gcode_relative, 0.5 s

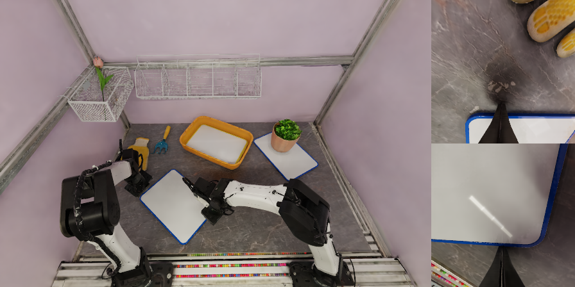R 203 67 14, -1 16 -99, 73 -67 -11, 0. L 329 380 14, 15 3 -99, 83 -55 11, 0. Camera -45 56 793, 63 -1 -77, -1 -100 0

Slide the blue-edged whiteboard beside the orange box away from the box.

T1 G91 G1 X-26.7 Y-9.2 Z0.1 A-2.2 B6.8 C0.7 S0.0
T2 G91 G1 X29.8 Y7.3 Z7.8 A1.1 B-6.6 C1.3 S0.0
